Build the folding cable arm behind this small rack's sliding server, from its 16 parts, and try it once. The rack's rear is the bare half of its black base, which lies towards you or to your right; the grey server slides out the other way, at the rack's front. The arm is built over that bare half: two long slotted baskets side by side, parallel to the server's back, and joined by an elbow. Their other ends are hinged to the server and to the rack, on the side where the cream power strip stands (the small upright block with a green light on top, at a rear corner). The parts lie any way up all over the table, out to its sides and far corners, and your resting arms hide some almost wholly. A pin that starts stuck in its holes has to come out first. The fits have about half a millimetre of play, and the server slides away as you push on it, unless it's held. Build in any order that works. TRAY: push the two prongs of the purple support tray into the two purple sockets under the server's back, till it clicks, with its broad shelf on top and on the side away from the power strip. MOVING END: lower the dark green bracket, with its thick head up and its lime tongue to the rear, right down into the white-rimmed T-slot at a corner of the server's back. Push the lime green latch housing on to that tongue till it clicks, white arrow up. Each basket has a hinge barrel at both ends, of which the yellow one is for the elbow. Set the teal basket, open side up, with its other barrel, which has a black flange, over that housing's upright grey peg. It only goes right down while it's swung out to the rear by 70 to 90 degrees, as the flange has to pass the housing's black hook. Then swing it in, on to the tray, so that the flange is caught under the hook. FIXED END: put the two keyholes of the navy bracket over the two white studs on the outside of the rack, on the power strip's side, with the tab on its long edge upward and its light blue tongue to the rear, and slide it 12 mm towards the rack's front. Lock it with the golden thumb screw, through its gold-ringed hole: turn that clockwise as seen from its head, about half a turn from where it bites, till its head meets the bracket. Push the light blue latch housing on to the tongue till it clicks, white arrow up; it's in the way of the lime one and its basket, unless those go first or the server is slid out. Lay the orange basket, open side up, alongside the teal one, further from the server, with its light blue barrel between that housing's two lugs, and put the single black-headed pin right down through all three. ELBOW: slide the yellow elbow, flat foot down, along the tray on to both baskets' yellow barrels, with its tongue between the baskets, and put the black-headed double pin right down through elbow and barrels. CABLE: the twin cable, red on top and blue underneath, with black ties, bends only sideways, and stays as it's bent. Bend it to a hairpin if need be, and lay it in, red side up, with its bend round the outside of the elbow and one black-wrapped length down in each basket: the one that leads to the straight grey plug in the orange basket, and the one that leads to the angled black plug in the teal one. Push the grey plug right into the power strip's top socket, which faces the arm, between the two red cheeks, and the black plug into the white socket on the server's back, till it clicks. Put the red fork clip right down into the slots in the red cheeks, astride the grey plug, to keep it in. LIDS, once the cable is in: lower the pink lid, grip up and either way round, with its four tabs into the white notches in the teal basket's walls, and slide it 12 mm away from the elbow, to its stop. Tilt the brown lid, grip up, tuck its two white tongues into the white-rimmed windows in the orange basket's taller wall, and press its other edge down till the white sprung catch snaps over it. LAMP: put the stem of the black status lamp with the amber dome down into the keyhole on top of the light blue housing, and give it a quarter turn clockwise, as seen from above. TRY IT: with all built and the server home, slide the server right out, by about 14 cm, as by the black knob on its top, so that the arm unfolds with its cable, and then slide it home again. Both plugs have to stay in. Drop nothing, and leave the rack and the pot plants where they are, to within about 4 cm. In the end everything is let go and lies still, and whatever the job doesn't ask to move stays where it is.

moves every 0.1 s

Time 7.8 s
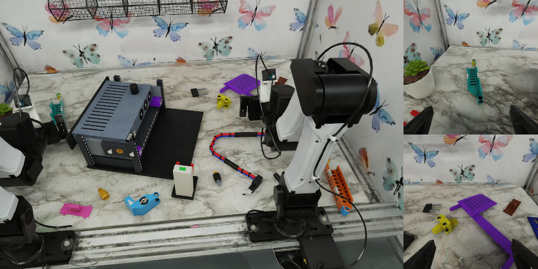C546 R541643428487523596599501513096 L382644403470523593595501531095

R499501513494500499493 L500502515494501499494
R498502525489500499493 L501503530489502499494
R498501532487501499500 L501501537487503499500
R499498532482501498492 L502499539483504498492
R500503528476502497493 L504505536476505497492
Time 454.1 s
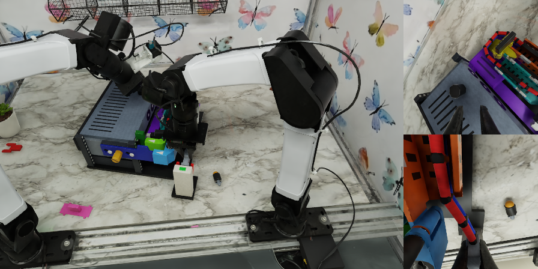C546 R489649372502600500599498485014 L455624418528577557560533427022

hold
R501501497498502499490
R501501495497505499490
R501501495497505499490
R501500495497504499490
R501500493497503498490
R501500491497502498490
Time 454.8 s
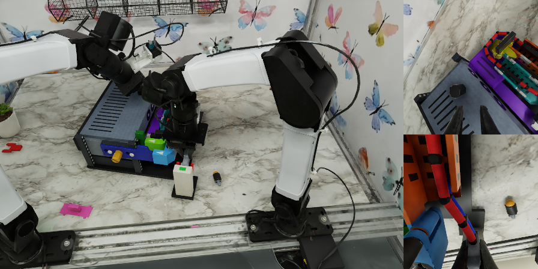C546 R489649372502600499598498483014 L455624418528577557560533427022

R501500489497502498490
R501500487497501498490
R501500485496501498490
R502500483495501498490
R503500484495501498490
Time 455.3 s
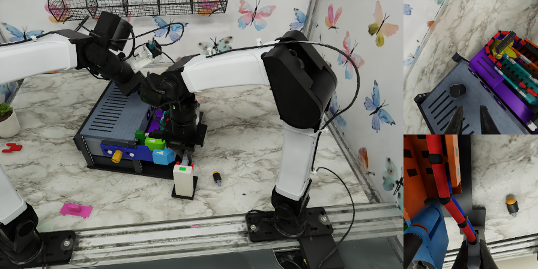C546 R488649371502600500598498481014 L455624418528577557560533427022

R503500481494500498490
R503501478493499498490
R503501477492499498490
R503500477492499499490
R503500477492499499490
R503500477492499499490
R503500477492499499490
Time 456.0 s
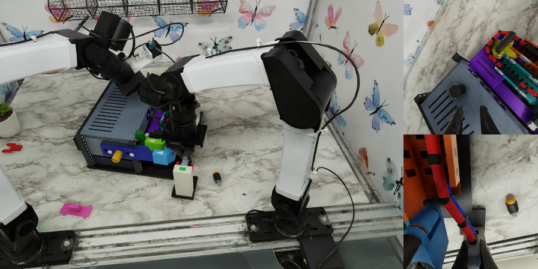C546 R488650371502600500598498480014 L455624418528577557560533427022

R503500477492499499490
R503500478492499499490
R503500478492499499490
R503500478492498499490
R503500478492498499490
R503500478492498499490
R503500478492498499490
R503500478491498499490
R503500478491498499490
R500500500500500500490
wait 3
R500500502
R501500505
R501500505
R502500505500497500490
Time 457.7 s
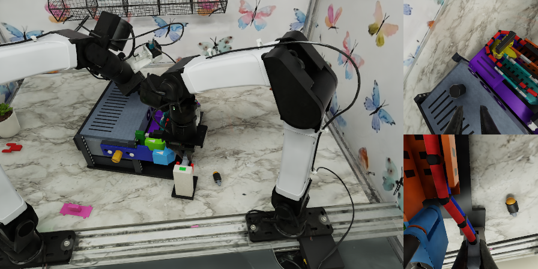C546 R488650371502600501598498480014 L455624418528577557560533427022

R503499505501495500490
R503499505501495500490
R503500504501497500490
R503499505
R503500505
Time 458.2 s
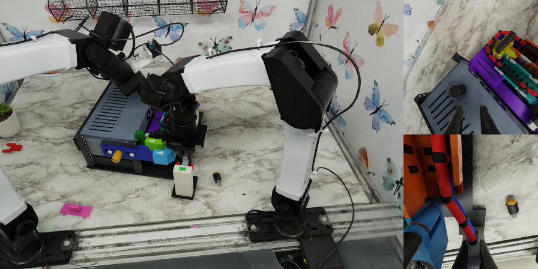C546 R488650370502600500599498484014 L455624418528577557560533427022

R503500505
R503500505
R503500504
R502499504
R502499504
